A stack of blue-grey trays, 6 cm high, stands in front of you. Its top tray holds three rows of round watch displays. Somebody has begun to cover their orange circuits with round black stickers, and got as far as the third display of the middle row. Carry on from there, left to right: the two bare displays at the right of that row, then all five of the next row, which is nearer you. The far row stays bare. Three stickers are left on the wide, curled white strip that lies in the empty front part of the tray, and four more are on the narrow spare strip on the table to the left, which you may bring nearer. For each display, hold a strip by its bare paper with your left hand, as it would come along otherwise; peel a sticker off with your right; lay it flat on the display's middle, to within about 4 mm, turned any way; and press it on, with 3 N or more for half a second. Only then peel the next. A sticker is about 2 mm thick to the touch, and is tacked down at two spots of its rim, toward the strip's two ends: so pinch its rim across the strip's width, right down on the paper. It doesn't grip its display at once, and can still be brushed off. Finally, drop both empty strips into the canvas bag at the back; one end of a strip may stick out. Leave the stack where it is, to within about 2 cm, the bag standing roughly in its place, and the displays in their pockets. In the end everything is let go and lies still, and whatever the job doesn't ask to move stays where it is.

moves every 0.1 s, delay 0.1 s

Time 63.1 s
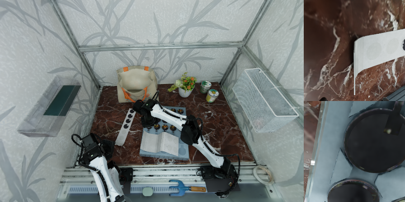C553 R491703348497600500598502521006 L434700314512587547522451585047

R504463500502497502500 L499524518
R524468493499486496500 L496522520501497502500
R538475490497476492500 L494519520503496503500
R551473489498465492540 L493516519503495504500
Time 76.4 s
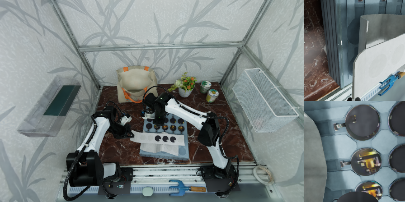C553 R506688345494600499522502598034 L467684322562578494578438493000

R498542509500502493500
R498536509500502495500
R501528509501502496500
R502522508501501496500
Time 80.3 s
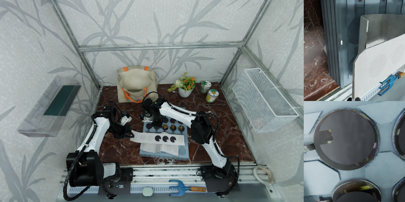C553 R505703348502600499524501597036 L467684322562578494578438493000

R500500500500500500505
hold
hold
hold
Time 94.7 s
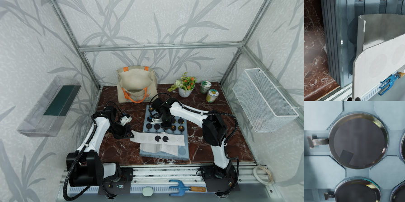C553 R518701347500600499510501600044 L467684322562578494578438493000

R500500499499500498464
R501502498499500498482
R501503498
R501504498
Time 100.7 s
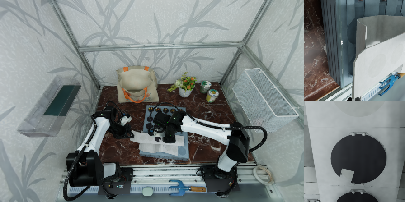C553 R517691321488599500506500600034 L467684322562578494578438493000

R501492501501500504506
R501484501501500508500
R502476501501500513500
R501472500501499517500
R501473502500499519500
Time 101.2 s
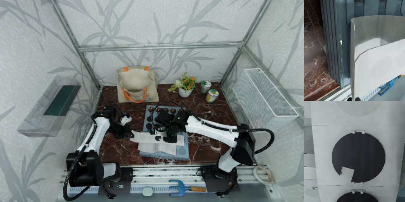C553 R517685320480598502506499600034 L467684322562578494578437493000

R501476503500499520500
R506482511499499510500 L497502500
R509487518499499501500 L497503500500500503500
R516498534497500484500 L498502500
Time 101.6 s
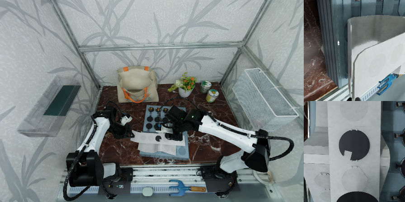C553 R520677322465594503508499600034 L467683322563578494577437493000

R524507548496501470500
R529523549495501466500
R535536539494500466500
R534545522495498475500
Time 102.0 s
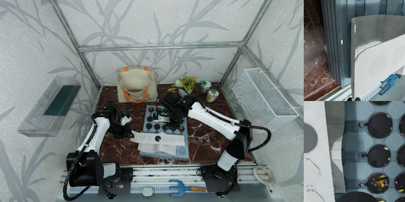C553 R523678337484599503511499599034 L467684322561579493578438493000

R527547516497497484500
R519549514499497491500
R512553515499498495500
R505544516
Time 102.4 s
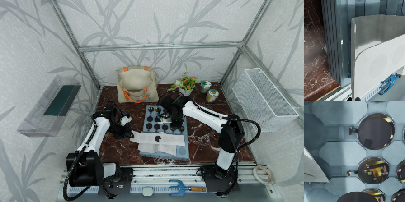C553 R531690340500600498511502599034 L467684322561579494578438493000

R502536516
R502527515
R503524513
R503520510
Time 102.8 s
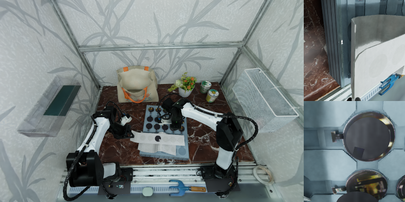C553 R532699344499600499511501599034 L467684322561579494578438493000

R503517506499498498500
R503514504499498497500
R504513503499499497500
R505512502498499497500
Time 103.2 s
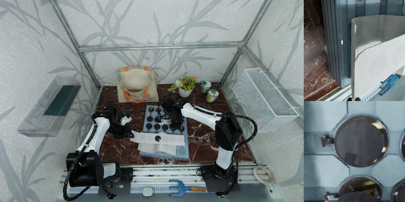C553 R532700345499600500510500599034 L467684322561579494578438493000

R505512502498499497500
R504511501498499497500
R503508501
R502503500
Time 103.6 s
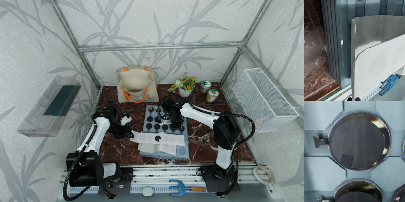C553 R533703345501600499510501600034 L467684322561579494578438493000

hold
hold
hold
hold
R500499500500500500514
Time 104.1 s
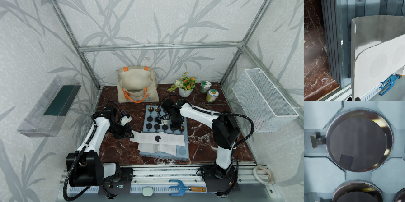C553 R533703346501600499509501600034 L467684322561579494578438493000

R500499500500500500509
R500499500500500500505
hold
hold
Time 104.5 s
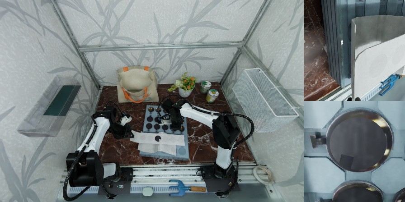C553 R533703346501600499509501600044 L467684322561579494578438493000

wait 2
R500495500
R500491500
R498490500
R496490501
R495492501501500501464
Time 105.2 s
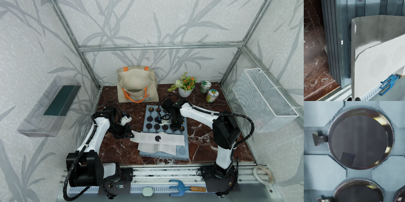C553 R533703345502600498509501600044 L467684322561579494578438493000

R497495500500500500464
R498496499500501500482
R498496499
R497496500
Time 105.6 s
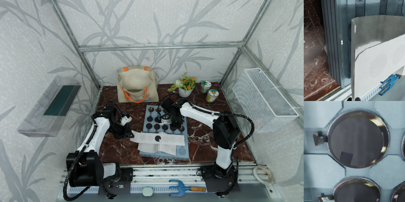C553 R533702346502600499509501600007 L467684322562579494578438493000

R498497500
R498505500
R500514499
R500519499
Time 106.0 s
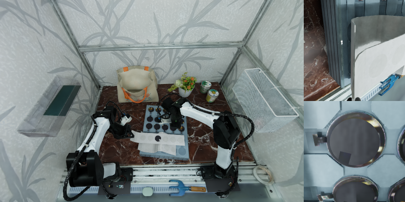C553 R532701346501600499510501600007 L467684322562579494578438493000

R500524499
R499520500
R498514501
R498513501
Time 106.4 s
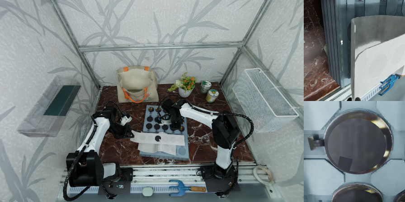C553 R533704346502600499510501599007 L467684322562579494578438493000

R498513501
R498513501
R498513501
R499513500
R499512500
R499512500
R499513500
R499513500
R499512500
R499512500
R499512500
R499503500
R499493500
R495470496500499501500
R490448493
R480432482500498503500
R476427469499498503500
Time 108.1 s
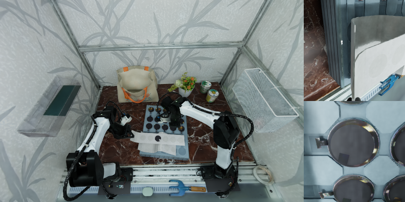C553 R530696347500600501510499600007 L467684322562579494578438493000

R468445450497498502540
R462462439496499501540
R460481437496500501525
R460491443497502502500
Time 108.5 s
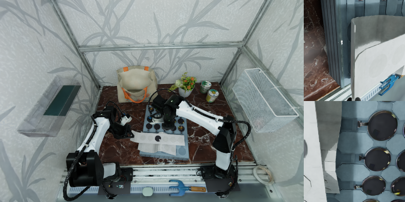C553 R516680335496600503504498600047 L467684322562579494578438493000

R471507462497504501500
R479520478497505501500
R487527491498504501500
R492530498499503501500
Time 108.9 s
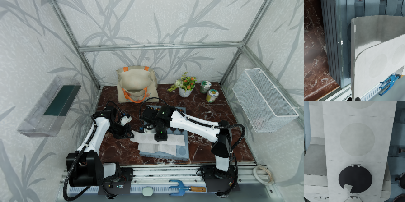C553 R507681322496600501503499600049 L467684322562579494578438493000

R493523500
R492516501500501503500
R492511501500501503500
R494510500
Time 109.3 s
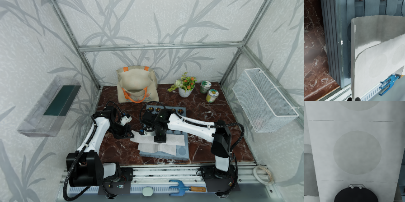C553 R506688322496600501505500600049 L467684322562579494578438493000

R496508499
R497506499
R497504499
R497503498
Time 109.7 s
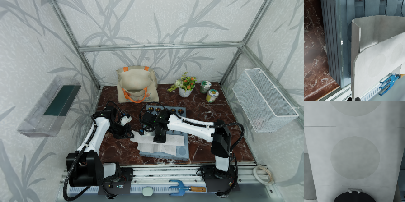C553 R506690322495600501506499600049 L467684322562579494578438493000

R498503498
R498503498
R498503498
R498502498
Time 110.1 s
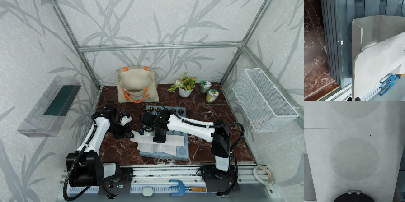C553 R505690322495600501506499600049 L467684322562579494578438493000

R499502498
R500502498
hold
hold
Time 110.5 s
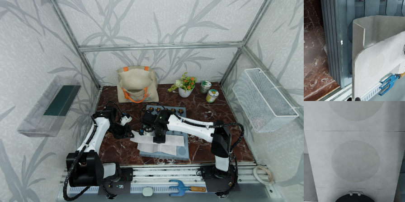C553 R505691322494600501506500600049 L467684322562578494578438493000

hold
hold
R500500499500500500481
R500500500500500500481
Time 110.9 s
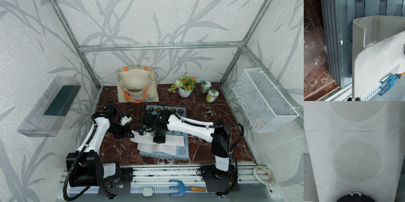C553 R505691322494600500506500600046 L467684322562578494578438493000

R501500500500500500489
R500499500
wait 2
R501491500501500504506
R501484500501500508500
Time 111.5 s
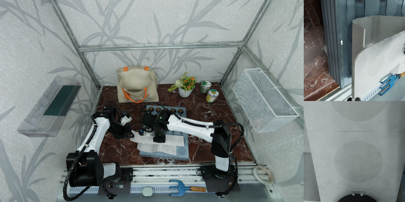C553 R505691322494600500506500600034 L467684322562579494578438493000

R502475500501500513500
R502464501502500518500
R502459501502499522500
R502460502502499524500
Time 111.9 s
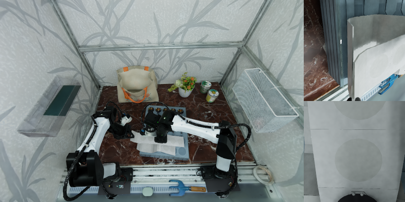C553 R506688321485599501506500600034 L467684322562578493578438493000

R511466507501499518500 L499500502
R519471513501500512500 L497501502
R538480525501500499500 L497502501
R556489532500500488500 L498501500
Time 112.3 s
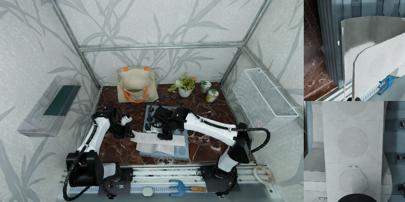C553 R510680323471596501508502600034 L468684322563578494577437492000

R569496536499499479500
R574498538499499475500
R565511532499497477500
R557522524499496481500
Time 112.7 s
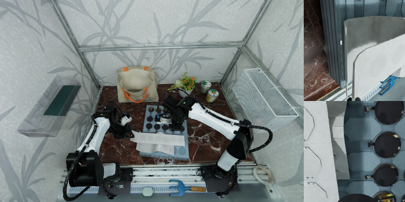C553 R528680335488599499513502599034 L467684322562579494578438492000

R543531516500495488500
R533538512501495493500
R522539514503496497500
R515535518505496500500
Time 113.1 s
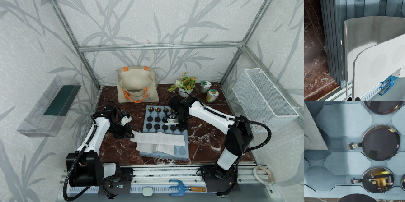C553 R542692338502600494512506599034 L467684322562579494578438493000

R508525520506497502500
R506518519506497502500
R504512517505498502500
R504510515504498501500
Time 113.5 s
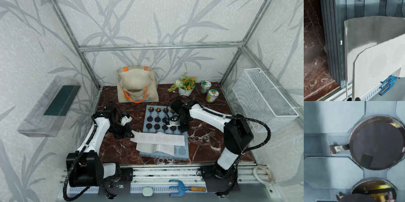C553 R545701341502600495511504599034 L467684322562579494578438493000

R504506512503498500500
R504503509503498500500
R504500507
R504499506
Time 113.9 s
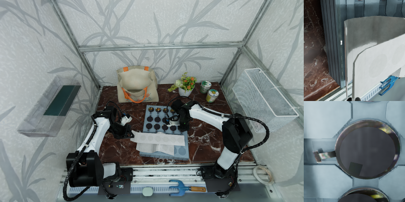C553 R545704343501600497510503599034 L467684322562579494578438493000

R504498506
R505498505
R504498504
R503498503
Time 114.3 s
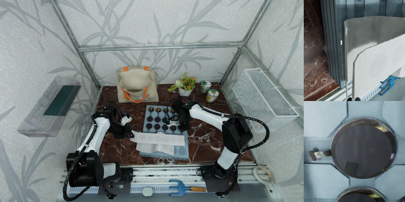C553 R546704344501600498510502600034 L467684322562579494578438493000

R501498501
R500498500
R500498500
R500498500
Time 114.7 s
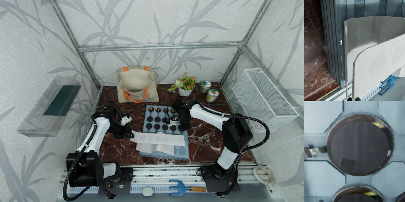C553 R546704344501600499509501600034 L467684322562579494578438493000

R500498500
R500498500
hold
hold
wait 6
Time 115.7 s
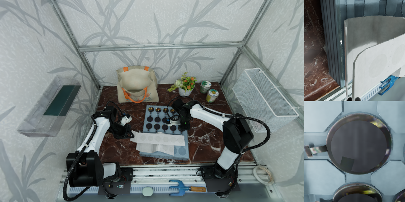C553 R546703344501600499509501600034 L467684322562579493578438493000

hold
R500500500499501500514
R500500500499501500509
R500500499499500500505
hold
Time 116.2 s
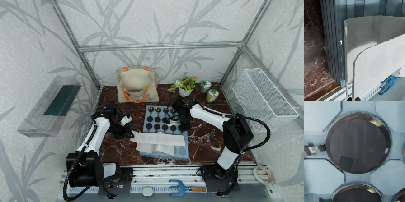C553 R546703344501600499509501600045 L467684322562579493578438493000

hold
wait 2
R499496499
R499492500
R498491501
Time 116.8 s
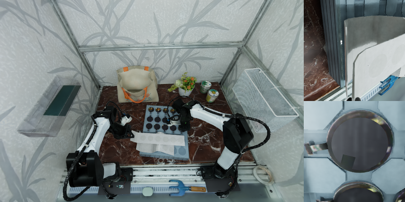C553 R547703344502600498509502600044 L467684322562579493578438493000

R496492502
R497495501501500501464
R497497500500500500464
R497497500501500500482
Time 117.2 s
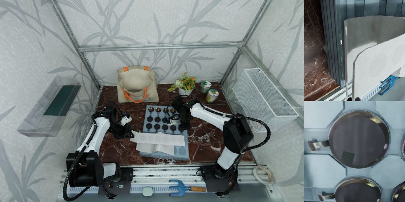C553 R547702344502600498509502600017 L467684322562579493578438493000

R497497501
R498498502
R498498502
R498505501
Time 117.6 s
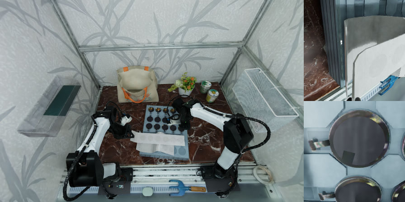C553 R547701344502600498509502600007 L467684322562579493578438493000

R499512501
R499518501
R499523500
R500520500
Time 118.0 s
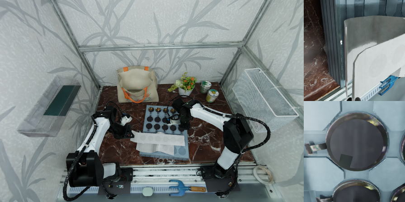C553 R546703344501600499510501600007 L467684322562579494578438493000

R499515501
R499513501
R499513501
R499513501
R499513501
R499513500
R500513500
R500513499
R500513499
R500513499
R500513499
R500513499
R500513499
R500502499 L496490502504499502500
R500491499 L492481504507499503500
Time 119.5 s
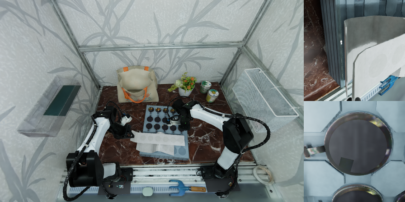C553 R546704344501600499510501600007 L467684322562579494578438493000

R515473499 L484459507516497506500
R531455497 L476445508521497509500
R556451492 L472434509525496512500
R575454489 L472431510526497514500
